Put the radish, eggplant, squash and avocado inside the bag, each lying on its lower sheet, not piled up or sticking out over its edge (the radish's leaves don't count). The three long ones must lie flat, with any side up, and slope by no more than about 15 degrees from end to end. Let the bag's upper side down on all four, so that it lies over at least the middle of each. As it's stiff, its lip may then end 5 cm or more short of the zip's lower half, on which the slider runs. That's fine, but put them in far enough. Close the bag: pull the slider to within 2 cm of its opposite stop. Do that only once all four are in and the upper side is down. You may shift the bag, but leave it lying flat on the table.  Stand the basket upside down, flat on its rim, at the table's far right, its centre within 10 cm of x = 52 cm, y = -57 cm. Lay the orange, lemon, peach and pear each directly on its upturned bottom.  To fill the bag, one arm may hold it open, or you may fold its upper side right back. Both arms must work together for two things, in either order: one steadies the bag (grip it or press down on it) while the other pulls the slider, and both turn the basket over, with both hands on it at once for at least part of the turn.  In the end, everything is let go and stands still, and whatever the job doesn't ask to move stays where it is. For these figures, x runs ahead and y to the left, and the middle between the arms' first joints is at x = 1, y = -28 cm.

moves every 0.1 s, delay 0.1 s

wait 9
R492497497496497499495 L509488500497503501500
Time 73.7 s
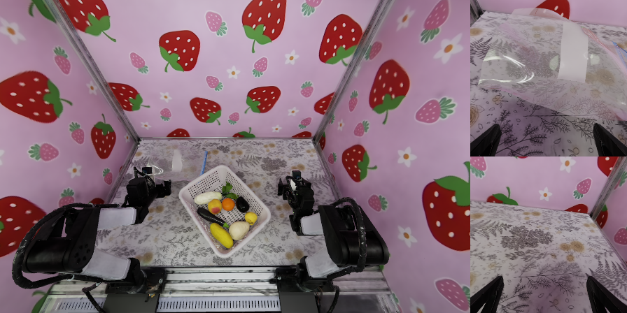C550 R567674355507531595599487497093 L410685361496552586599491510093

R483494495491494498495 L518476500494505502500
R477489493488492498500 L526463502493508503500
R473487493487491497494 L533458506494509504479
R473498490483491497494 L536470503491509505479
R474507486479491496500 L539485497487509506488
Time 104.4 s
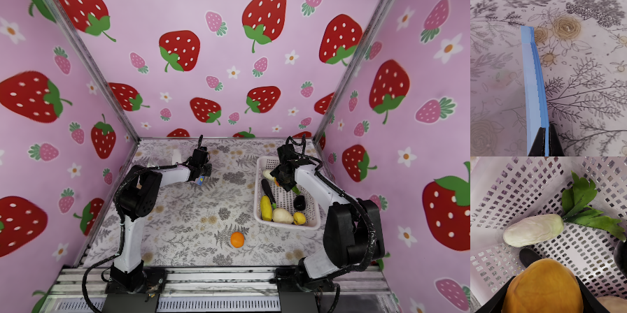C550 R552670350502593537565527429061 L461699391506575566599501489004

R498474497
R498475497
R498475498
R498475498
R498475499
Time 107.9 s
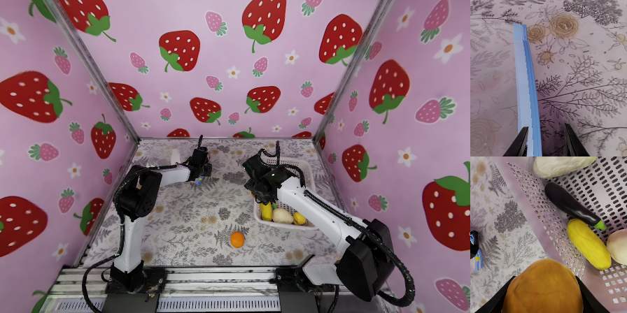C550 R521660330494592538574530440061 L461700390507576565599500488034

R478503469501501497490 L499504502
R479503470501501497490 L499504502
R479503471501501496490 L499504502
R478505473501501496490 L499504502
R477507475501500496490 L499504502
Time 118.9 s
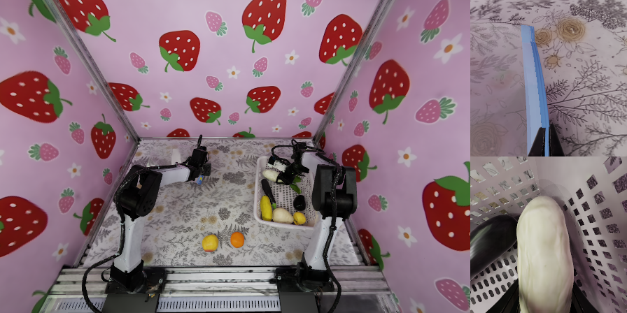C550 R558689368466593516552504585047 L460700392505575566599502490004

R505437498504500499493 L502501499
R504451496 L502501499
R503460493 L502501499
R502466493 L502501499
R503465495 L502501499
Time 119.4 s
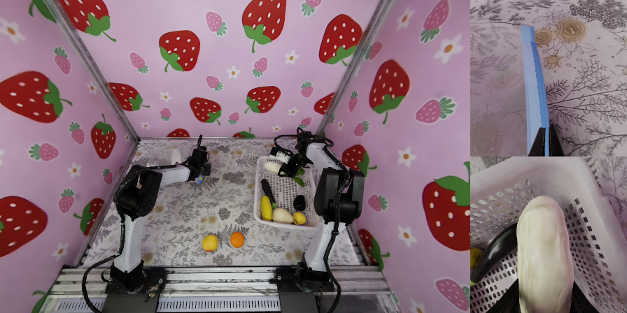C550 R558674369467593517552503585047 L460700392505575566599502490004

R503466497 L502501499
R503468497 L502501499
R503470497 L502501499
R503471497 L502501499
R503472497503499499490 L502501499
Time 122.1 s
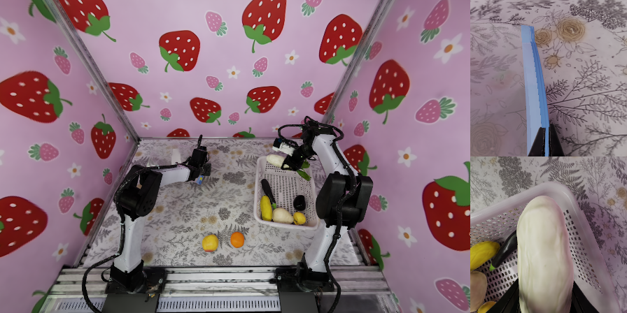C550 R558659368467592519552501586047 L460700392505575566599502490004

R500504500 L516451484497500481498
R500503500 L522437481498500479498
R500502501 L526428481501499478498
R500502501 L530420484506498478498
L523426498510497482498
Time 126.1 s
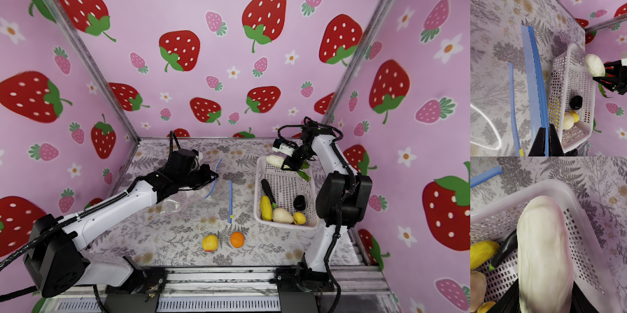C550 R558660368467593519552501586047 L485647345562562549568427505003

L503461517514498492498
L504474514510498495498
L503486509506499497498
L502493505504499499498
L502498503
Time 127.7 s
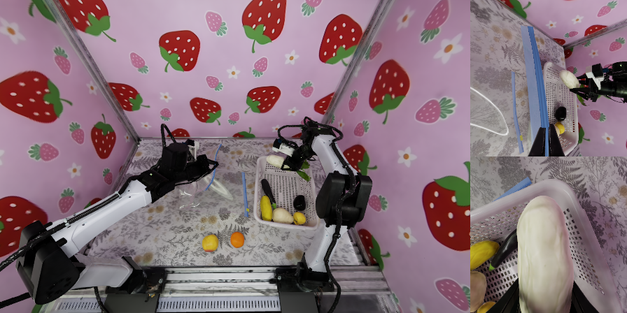C550 R559660368467593519552501586047 L486635350565549559562422496003

L490496501498500496498
L487493501498501494498
L485490500498501492498
L485488496498502490498
L485486493499502490498
L485487492499503489498
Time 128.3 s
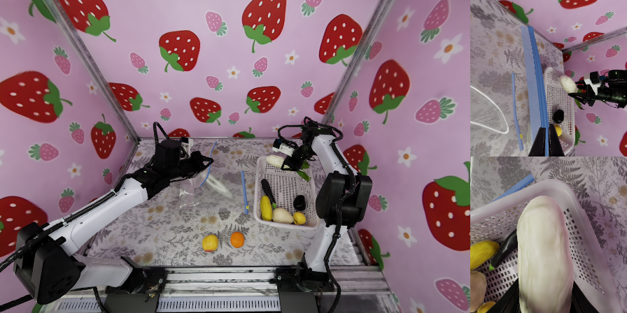C550 R559660368467593519552501586047 L480632354566546559558419498003

L486489491498503490498
L486491492497503490498
L486492491497503490498
L486492491497503490498
L486493491498503489498
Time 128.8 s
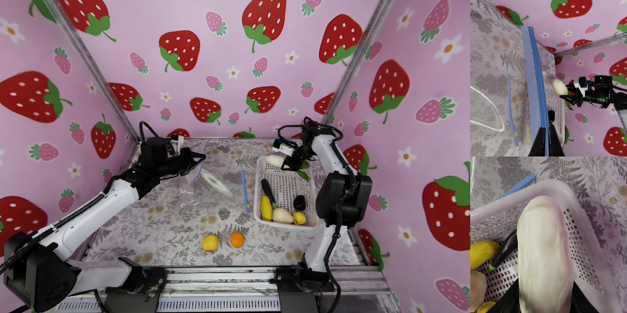C550 R559660368467593519552501586047 L473628355570540560550413499003

L486493491498503489498
L486493491498504489498
L486492491498504490498
L487492491498504490498
L487493490498504490498
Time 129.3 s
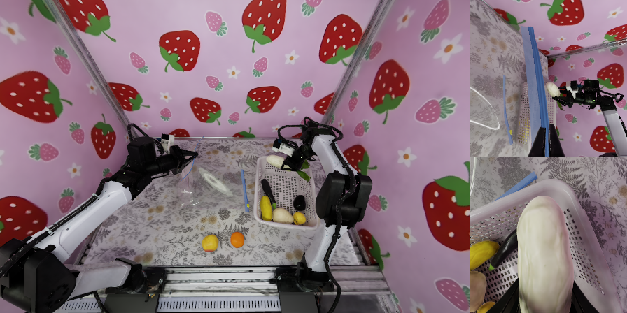C550 R559660368467593519552501586047 L466625356573533560541409501003

L487494490498504490498
L486495490498504490498
L486495490498504490498
L486495490498504490498
L487495490498504489498
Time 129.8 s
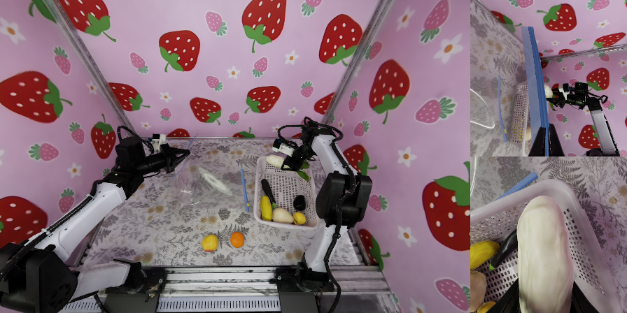C550 R559660368467593519552501586047 L459622357576527560532405502003

L487495490498505489498
L487495490498505490498
L487496491498505490498
L487498491498505490498
L487501491497504490498
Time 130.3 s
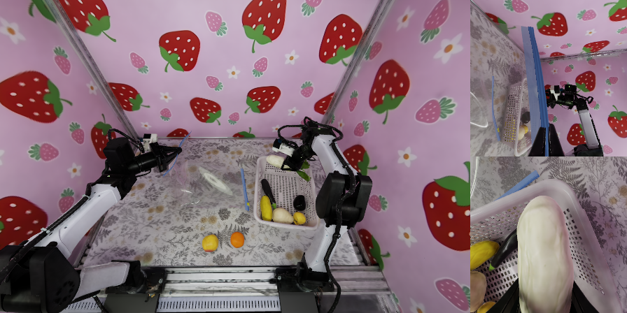C550 R559660368467593519552501586047 L451619358578518560522402502003

L487502492496504490498
L487503492496504490498
L487504493496505490498
L492507494496505493498
L494508494496505493498
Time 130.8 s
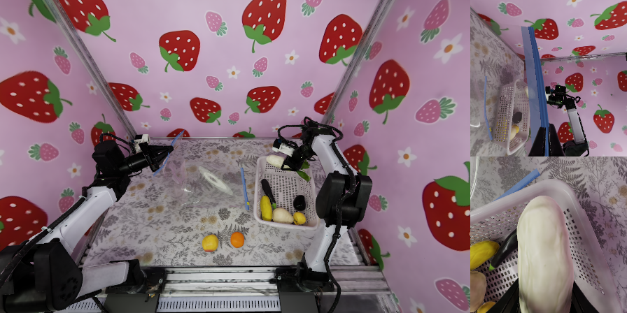C550 R559660368467593519552501586047 L444617358580510560512401501003

L494509494495504494498
L493510494495504494498
L495511495495503495498
L496511495495503495498
L496511494495503495498
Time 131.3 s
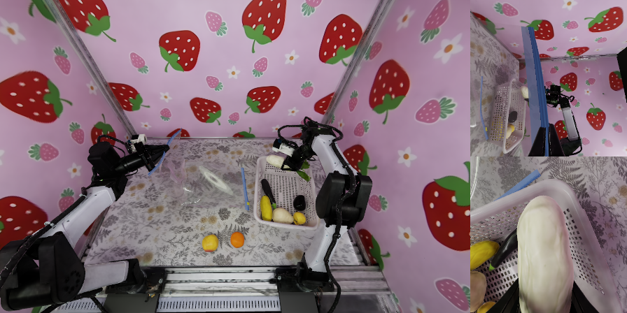C550 R559660368467593519552501586047 L440616358581506559507400501003

L493511495494503494498
L493512496494503494498
L496513495494503495498
L499512494495503497498
L501511494495503497498
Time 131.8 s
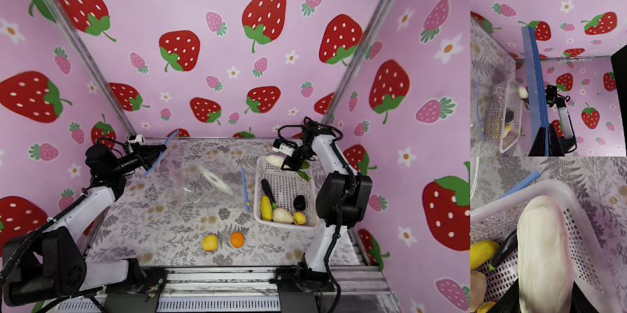C550 R559660368467593519552501586047 L437616359581503558502400501003

L501512495495502498498
L501512495494502498498
L501514495494502498498
L501512496494502498498
L501508497496501499498
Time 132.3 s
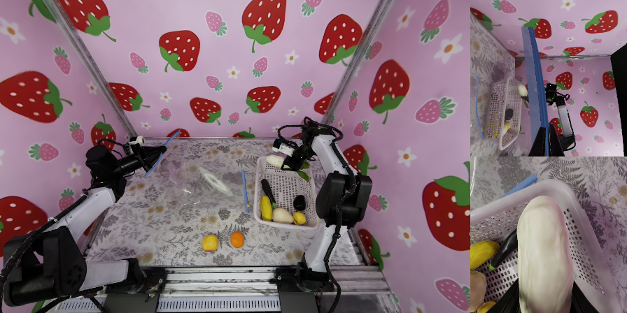C550 R559660368467593519552501586047 L437617358582503557501400503003

L500503499
hold
hold
hold
hold
hold
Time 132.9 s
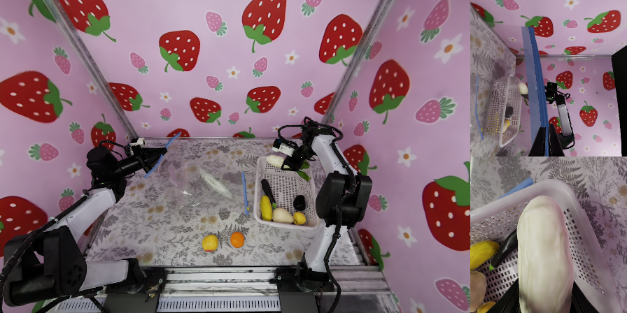C550 R559660368467593519552501586047 L437618357583503556501400504003

hold
hold
hold
R485499499500505500490
R470499498500510500490
R458499497500515500490
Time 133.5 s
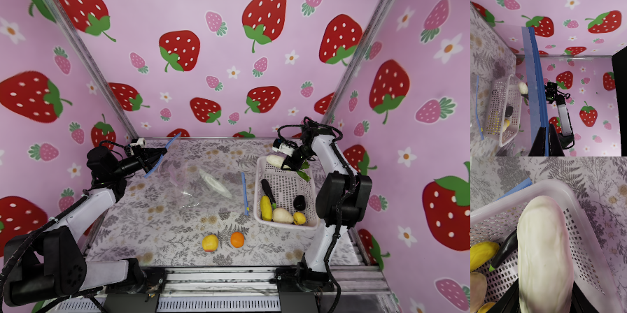C550 R557661368467593518553502585047 L437618357583503556501400505003

R465493498502513500490
R468486501504515500490
R469485503505518499490
R464489501504521499490
R469490501504516499490
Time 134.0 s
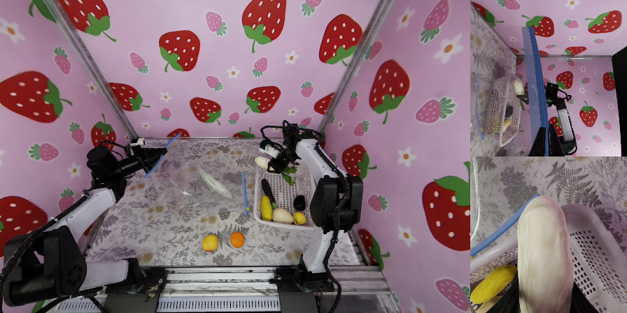C550 R542662366471594520564504576047 L437618357583503556501400505003

R469490502505517500490
R470489504505519500490
R465488503505521500490
R470487503505517500490
R470487504506518500490
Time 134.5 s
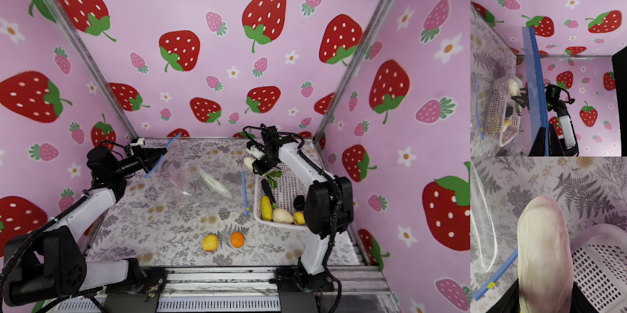C550 R526663364476594523576503565047 L438618357583503556501400505003

R470488506506520500490
R464488508507522501490
R468489509507517501490
R467495510506519501490
R468503510504522500490
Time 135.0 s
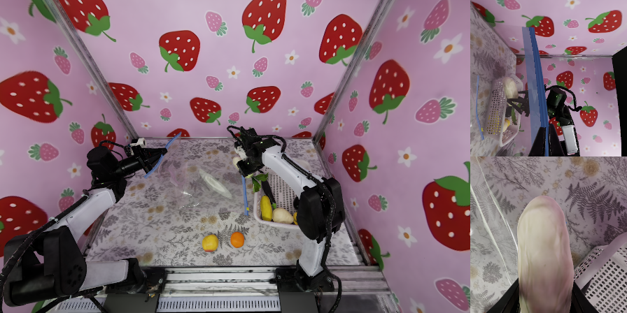C550 R512661361481594528586502552047 L438618357583504556501400505003

R468506510504522500490
R462508507504523500490
R462509506504525500490
R469507507505524500490
R471511505504525500490
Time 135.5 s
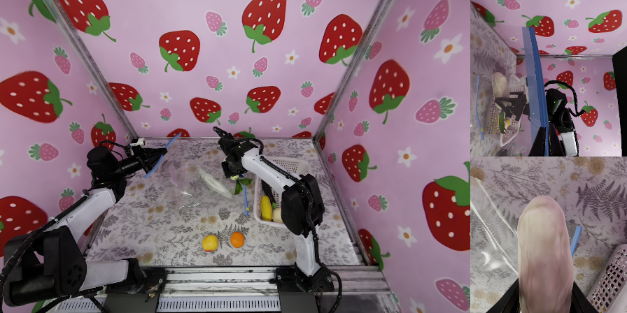C550 R497665361488594532595501532047 L438619357583504556501400505003

R472514504504526499490
R475511506504524499490
R477519504504521499490
R482526502503520499490
R487524504503517499490
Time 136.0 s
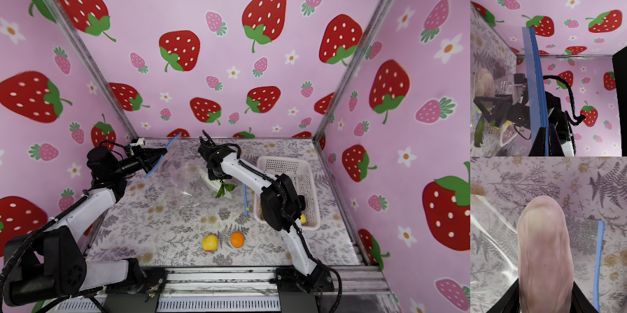C550 R484672360496594534600501509047 L438619357583504556501400505003

R492530505504512499490
R497534506504508499490
R499539507505505499490
R499532508505504499490
R498528508505503499490
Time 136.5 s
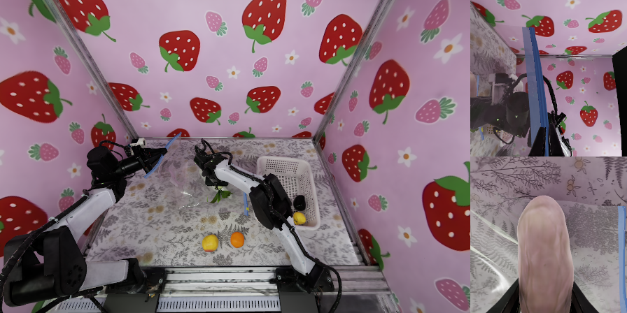C550 R482685358501595533600499499047 L438619357583504556501400505003

R497522508506502500490
R497514508506502500490
R499511507506502500490
R499507506505502499521
R500506505505502499521
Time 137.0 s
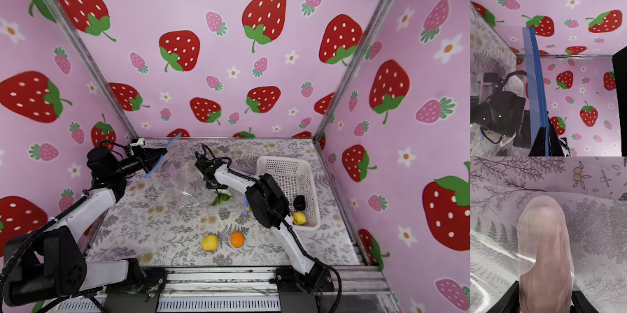C550 R481692359501594534600500498050 L438619357583504556501400505003

R500504505504502499515
R500504504504502498500
R501483498504502498500
R501462492504501498500
R505443492503501498500
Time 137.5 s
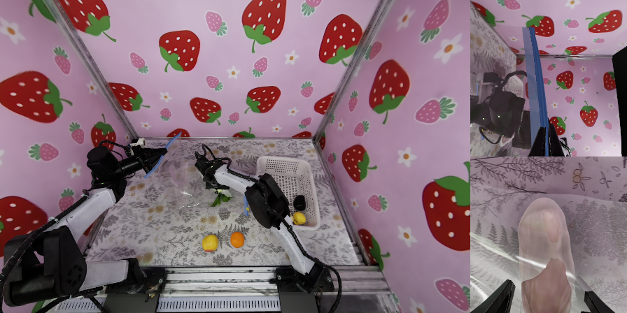C550 R481692359501594535600500497067 L438619357583504556501400505003

R509422496504501500500
R509428502505501502500
R528434501503498502500
R545446498500495499500
R556458497498493498500
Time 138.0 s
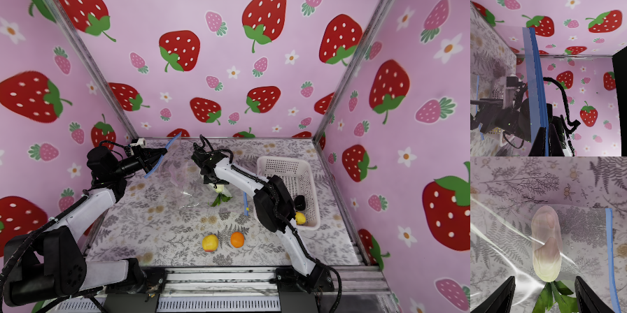C550 R483674357501594535600500499067 L438619357583504556501400505003

R555463498497492499500
R547468496498491500500
R542474493498490501500
R542478491498490501500
R543479492498490501500
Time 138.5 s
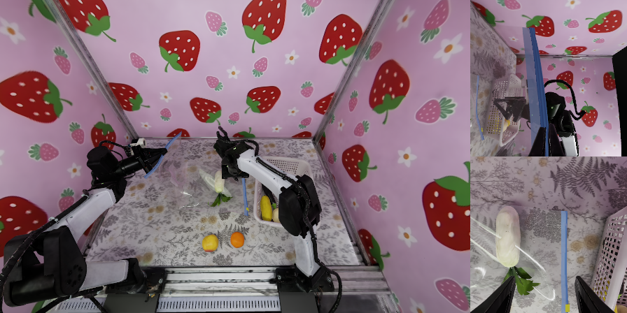C550 R503665356501595531600497505067 L438619357583504556501400505003

R543481493499491502500
R543484492499491502500
R542487490499491502500
R541489492500491502500
R540491493500490503500
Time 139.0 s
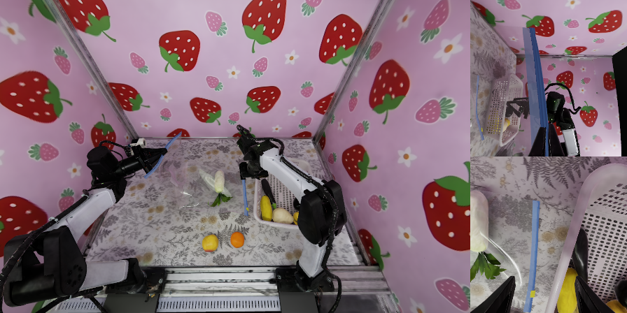C550 R522662353500597526599497511067 L438619357583504556501400505003

R536493494501490503500
R524492497502492503500
R518495497503492503494
R514497498503493503494
R514499497503494503500
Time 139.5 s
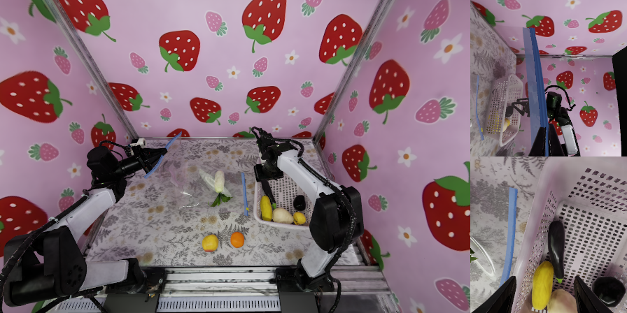C550 R536663351498598522598498518063 L438619357583504556501400505003

R514497500503495502500
R511496501504496503500
R508494501504496503500
R507494500504496503500
R507494501504497502500
